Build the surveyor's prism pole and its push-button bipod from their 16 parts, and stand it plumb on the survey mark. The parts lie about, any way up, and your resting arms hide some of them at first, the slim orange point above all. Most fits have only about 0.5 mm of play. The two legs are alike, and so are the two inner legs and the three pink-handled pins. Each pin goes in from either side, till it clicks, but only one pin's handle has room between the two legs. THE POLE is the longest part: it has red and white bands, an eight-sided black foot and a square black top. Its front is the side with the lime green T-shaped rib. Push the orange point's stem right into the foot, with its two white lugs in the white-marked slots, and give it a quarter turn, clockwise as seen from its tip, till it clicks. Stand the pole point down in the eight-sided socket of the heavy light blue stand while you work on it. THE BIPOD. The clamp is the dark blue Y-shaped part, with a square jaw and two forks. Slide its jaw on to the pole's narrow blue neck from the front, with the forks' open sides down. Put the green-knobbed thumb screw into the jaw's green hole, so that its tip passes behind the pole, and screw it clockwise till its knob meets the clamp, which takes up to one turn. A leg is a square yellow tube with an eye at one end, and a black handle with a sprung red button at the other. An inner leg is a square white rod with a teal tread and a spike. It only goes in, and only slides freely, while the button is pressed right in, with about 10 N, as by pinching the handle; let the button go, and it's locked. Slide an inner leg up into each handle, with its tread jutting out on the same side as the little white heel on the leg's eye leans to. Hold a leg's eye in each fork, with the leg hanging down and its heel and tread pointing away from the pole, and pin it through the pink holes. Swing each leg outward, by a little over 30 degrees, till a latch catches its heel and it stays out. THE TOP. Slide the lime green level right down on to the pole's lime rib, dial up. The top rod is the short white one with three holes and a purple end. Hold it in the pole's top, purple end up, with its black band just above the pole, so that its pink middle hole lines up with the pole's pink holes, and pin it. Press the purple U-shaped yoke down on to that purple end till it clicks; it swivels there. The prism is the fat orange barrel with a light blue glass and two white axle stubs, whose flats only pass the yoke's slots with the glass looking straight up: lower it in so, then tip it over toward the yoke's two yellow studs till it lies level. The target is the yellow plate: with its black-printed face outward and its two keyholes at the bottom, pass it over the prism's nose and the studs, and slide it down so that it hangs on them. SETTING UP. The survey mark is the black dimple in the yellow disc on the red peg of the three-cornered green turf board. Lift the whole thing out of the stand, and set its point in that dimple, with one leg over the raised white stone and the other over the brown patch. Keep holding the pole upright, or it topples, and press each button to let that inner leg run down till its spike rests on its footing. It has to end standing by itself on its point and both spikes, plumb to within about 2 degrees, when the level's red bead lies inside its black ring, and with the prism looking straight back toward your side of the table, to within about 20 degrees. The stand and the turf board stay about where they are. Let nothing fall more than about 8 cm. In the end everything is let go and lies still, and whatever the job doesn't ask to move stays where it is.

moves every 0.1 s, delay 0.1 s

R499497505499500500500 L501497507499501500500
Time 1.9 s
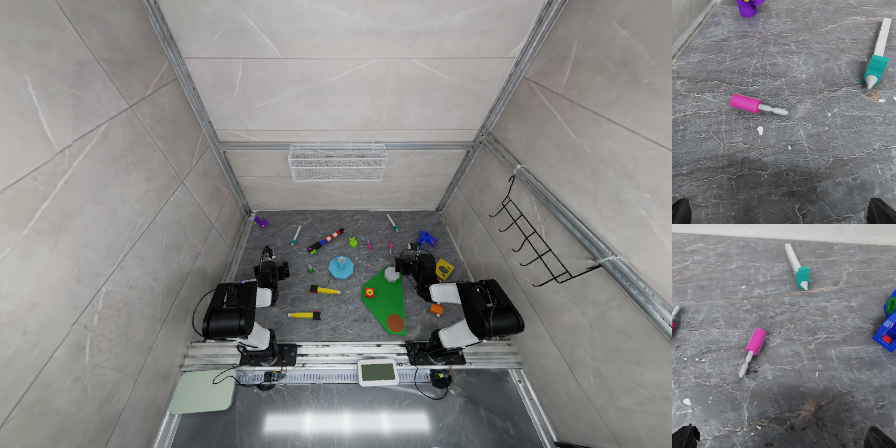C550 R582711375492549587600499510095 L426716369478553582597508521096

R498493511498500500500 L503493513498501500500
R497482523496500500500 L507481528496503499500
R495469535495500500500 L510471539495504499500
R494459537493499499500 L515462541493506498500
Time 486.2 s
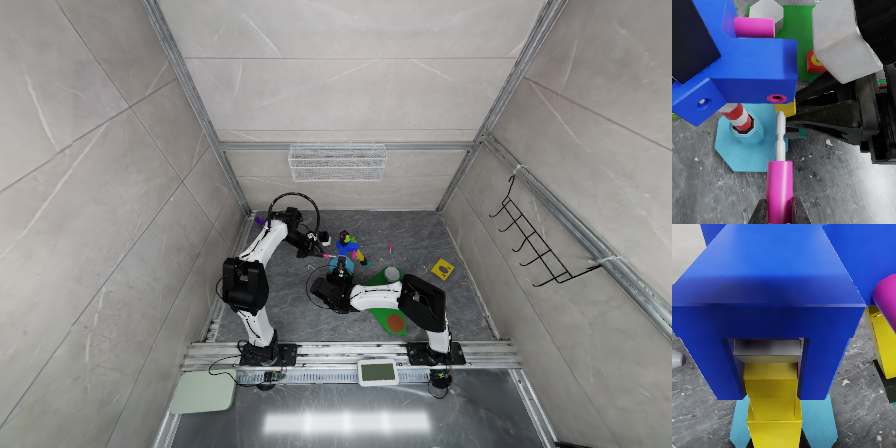C550 R506700358511534594599504487017 L486682360569572493488502401013

R499501501
hold
R500501501
R500500501499500500490
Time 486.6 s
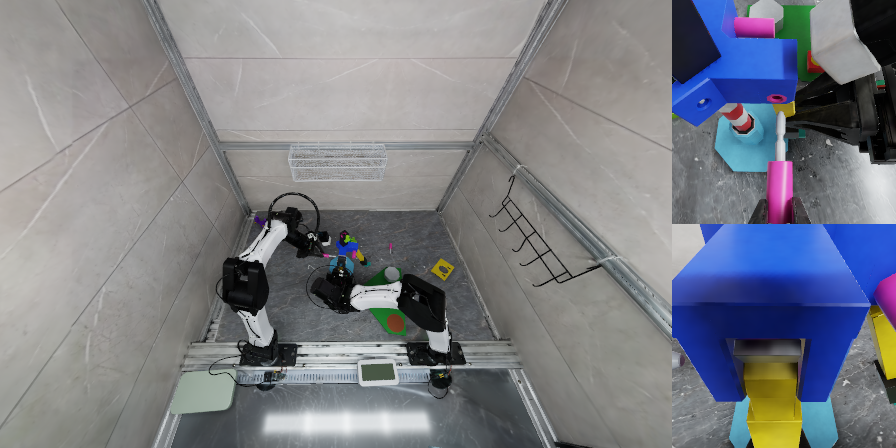C550 R505700358511534594599504487017 L486682360569572493488502401013

hold
hold
hold
hold
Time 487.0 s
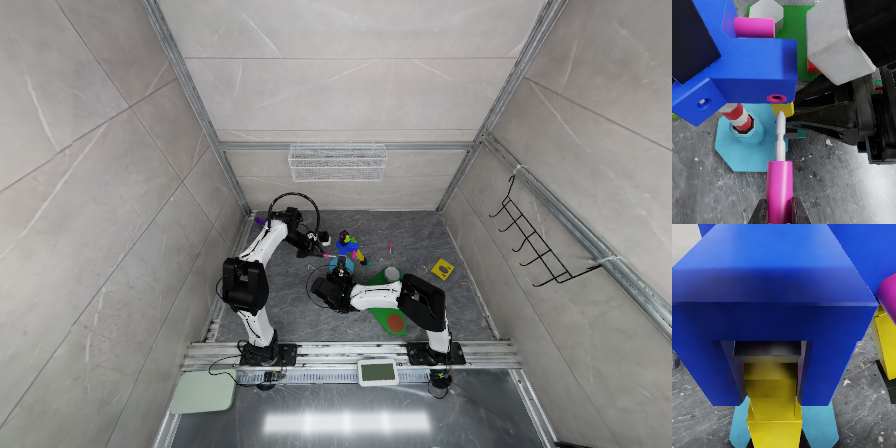C550 R506700358511534593599504487017 L486682360569572493488502401013

L501500500
L502499501
L503500501
R499498500 L503500502
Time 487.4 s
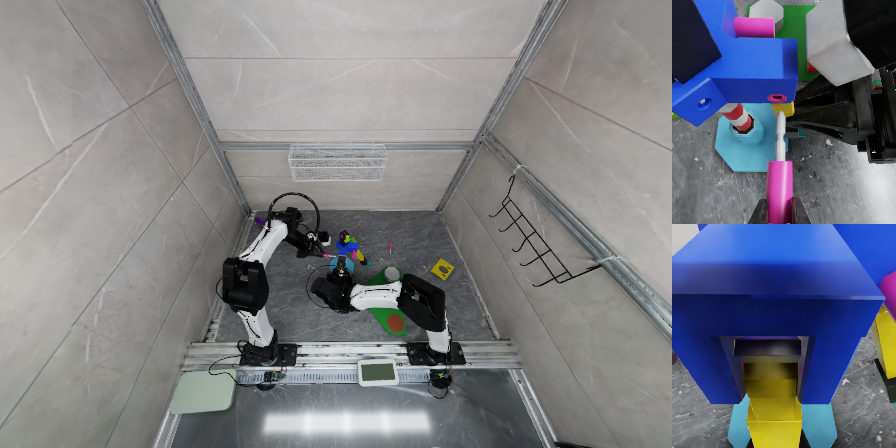C550 R506700358511535593599503487017 L487682360569572493488502401013

R499498500 L504500502500500501490
R499498500 L505500502
R499498500 L504501501
R499498500 L503503500
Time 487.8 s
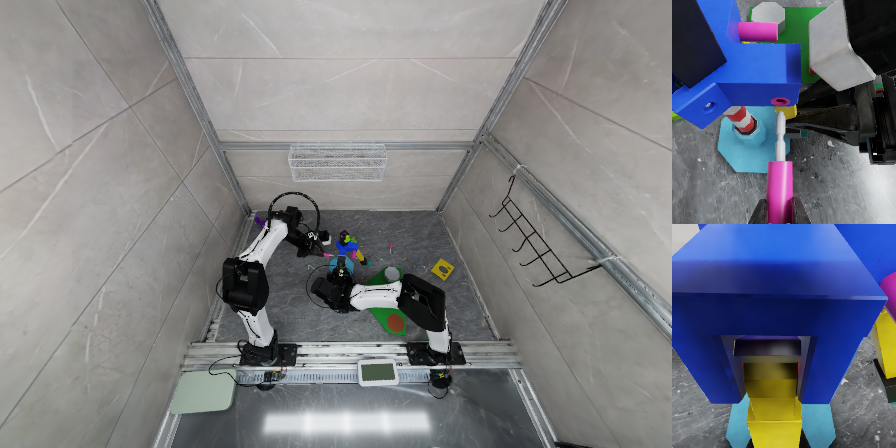C550 R506700358511535593599502487017 L487681360570572494488503401013

R499498500 L502504500
L502504500
L502504500
L502503500
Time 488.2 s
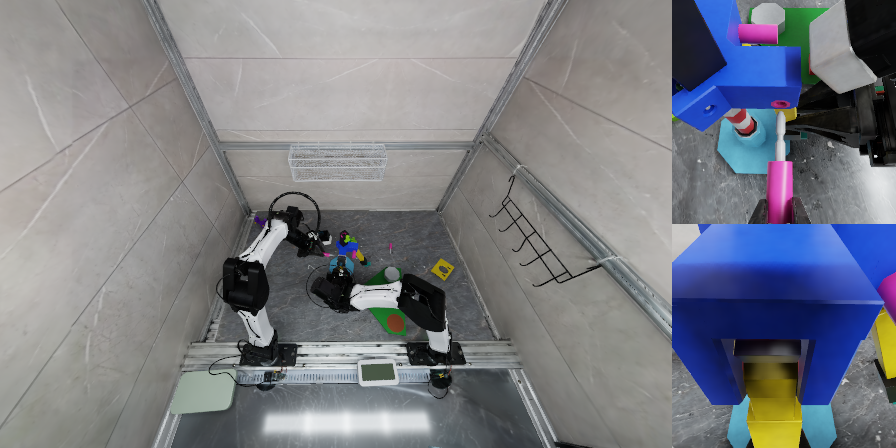C550 R506700358511535593599503487017 L487682360569572493488502401013

L501502500
hold
hold
hold
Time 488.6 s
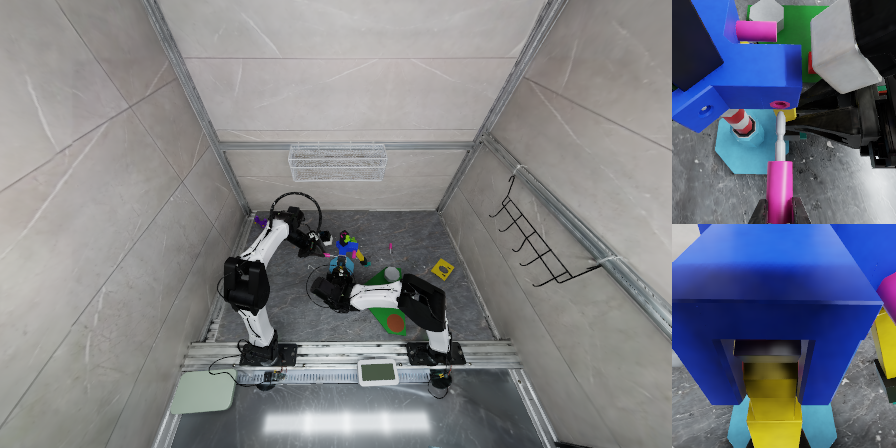C550 R506700358511535593599503487017 L488682360569572493488502401013

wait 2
L502499500
L503499500
L504499499
L503500500
L503500500
L503500500
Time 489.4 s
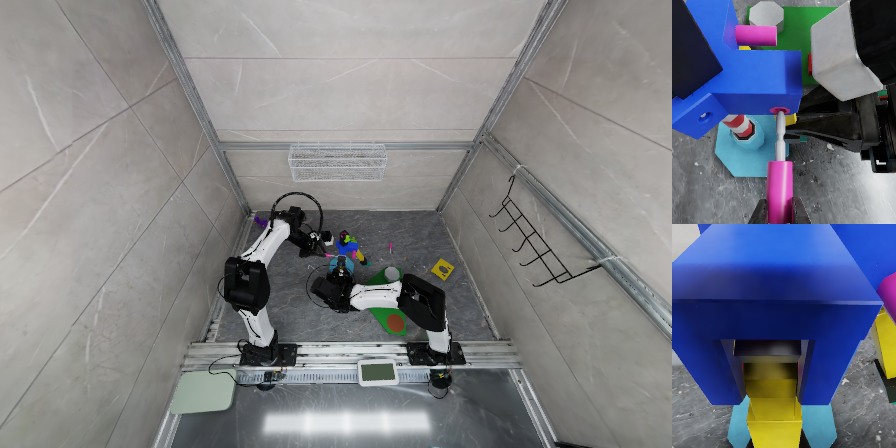C550 R506700358511535593599503487017 L489682360569572493487502401013

L503500500
L503500500
L503500500
L502500500
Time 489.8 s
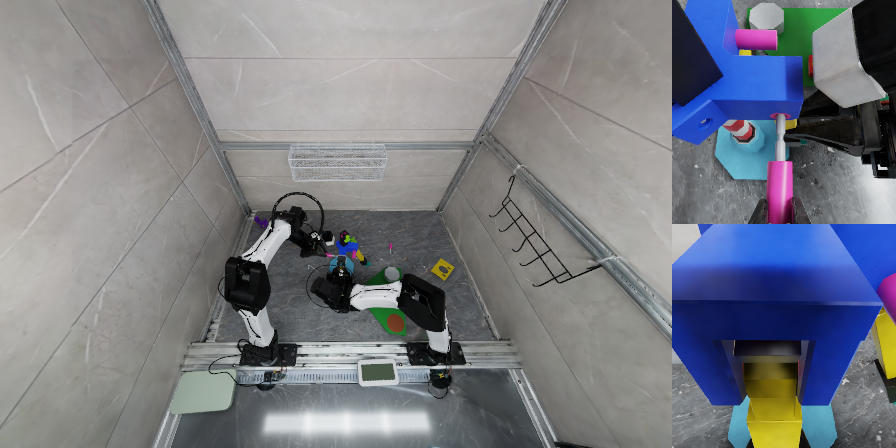C550 R506700358511535593599503487017 L490682360569572493488502401013

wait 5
L501499500
L502499499
R500500500500499501490 L503499499
R500500500 L504499499500501499490
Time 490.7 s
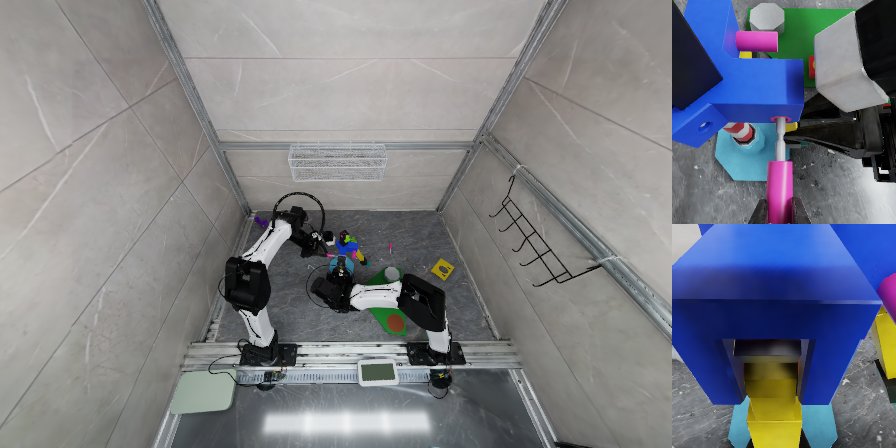C550 R506700358511535593599503487017 L490682360569572493488502401013

R500500500 L504499499
L504498498
L505498498500501498490
R502501499 L506499498
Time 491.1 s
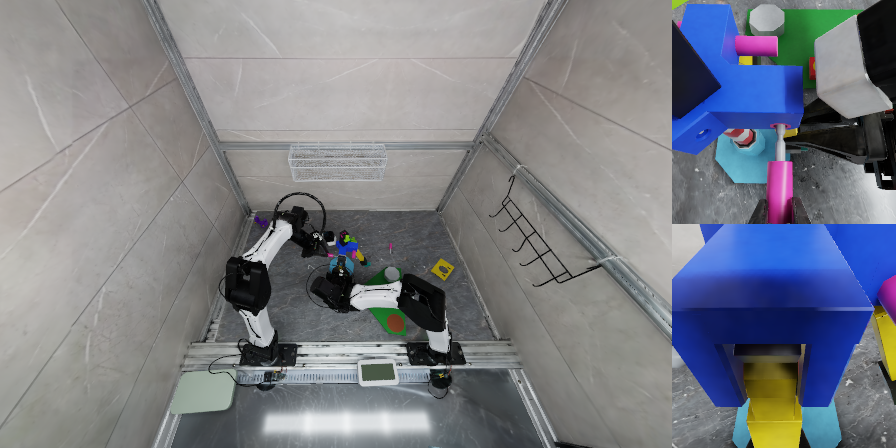C550 R505700358510534593599505487017 L491682360569572493487502401013

R502501499 L506499498
R502501499 L507499498
L508499498
L508499498
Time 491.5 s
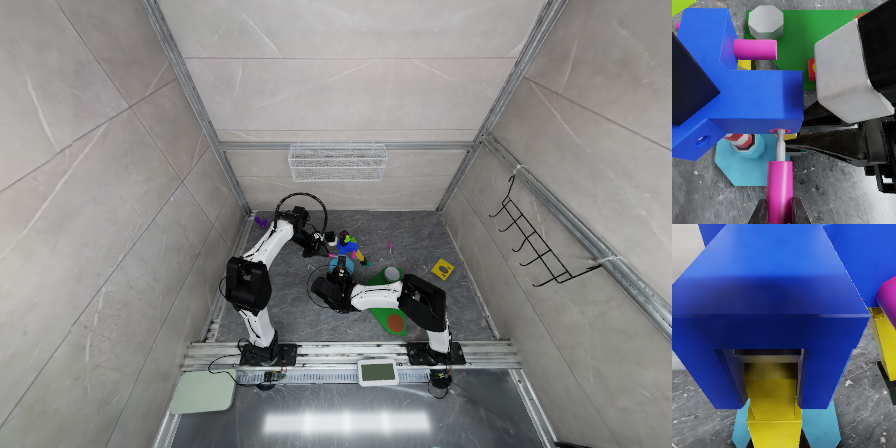C550 R505700358510534594599505488017 L492682360568573492487502401013

L508499498
L507499498
L508499498
L508499498
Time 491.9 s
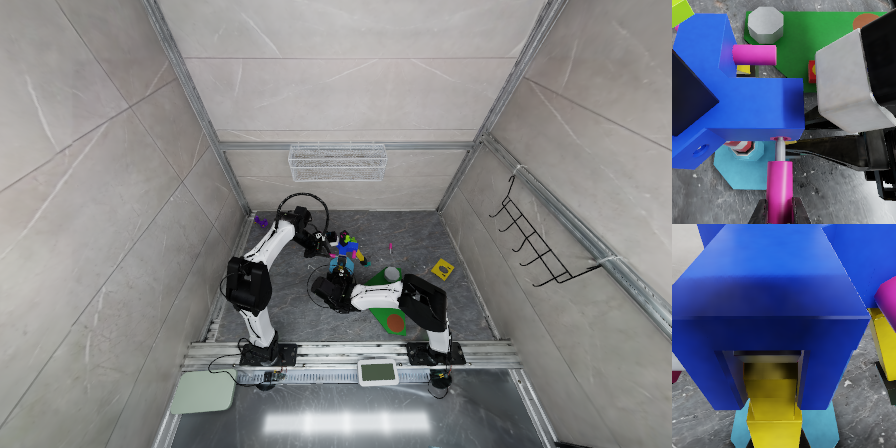C550 R505700358510534593599505488017 L494682360568573492487502401013

L508499498
L508499498
L508499498
L508499498
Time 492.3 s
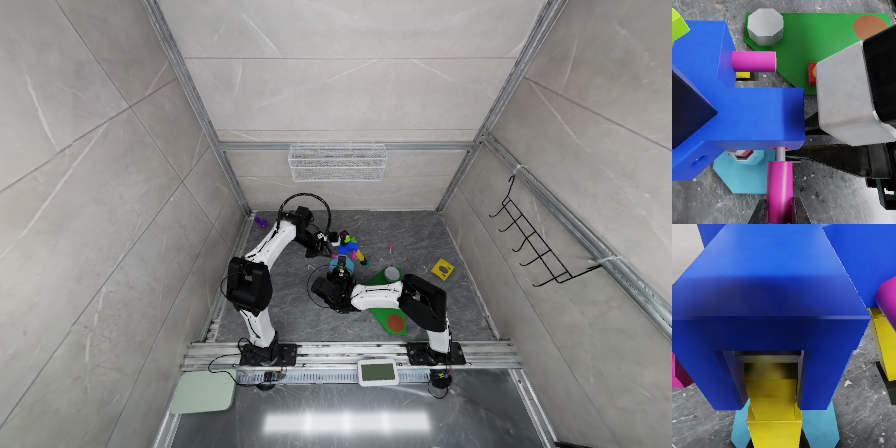C550 R505700358510534593599505488017 L495682359568573492487502401013

L508499498
L508499498500500497490
L508499498500500497490
L507498498500500497490
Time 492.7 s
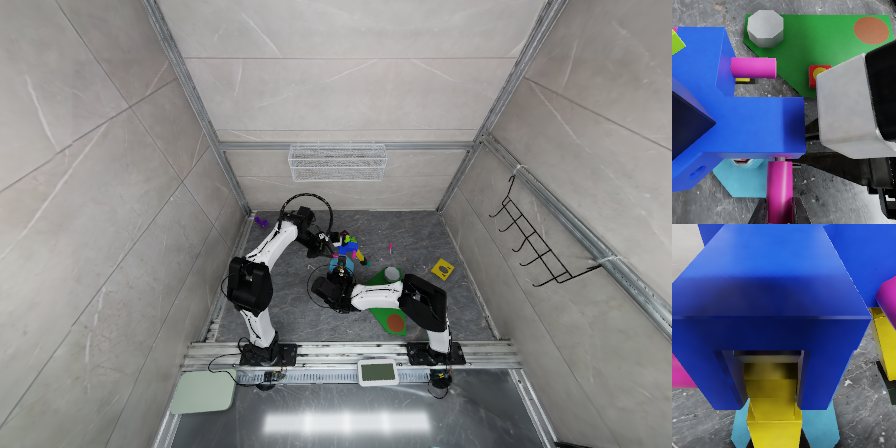C550 R505700358510535593599505488017 L496682359568573492487502401013

L506498498500501497490
L506498499500501497490
L505498499501501497490
L505498499501501497490
L505498499501501497490
L505498499501501497490
L505498499501501497490
L505498499501501497490
L500500500500500500490
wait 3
L498499499
L495498498
L495498498500500500529
L496498498500500500529
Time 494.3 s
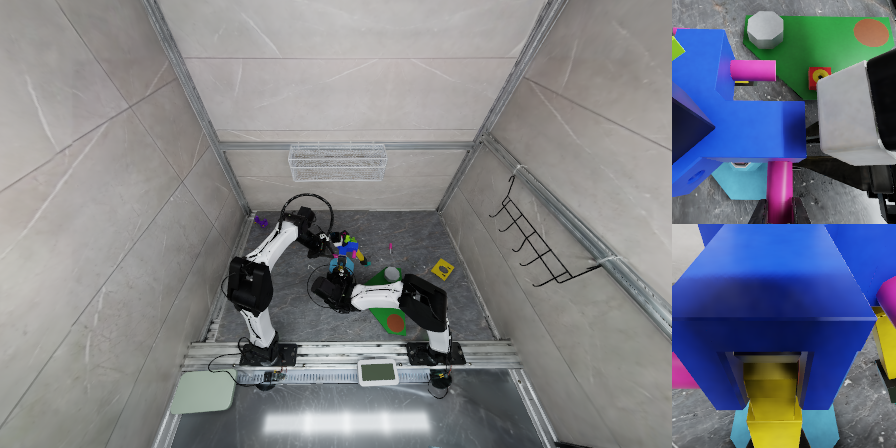C550 R505700358510535593599504488017 L497682359568573492488501401016

L496498498500500500523
L495498497
L495498496
L495498496
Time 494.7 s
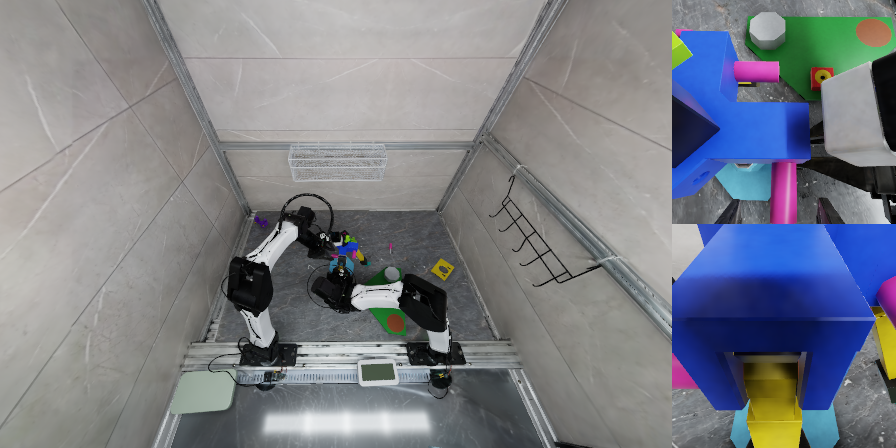C550 R505700358510535593599504488017 L497682360568573493488502401041

L495498496
L494496496
L493494496
L491491498
L489487500
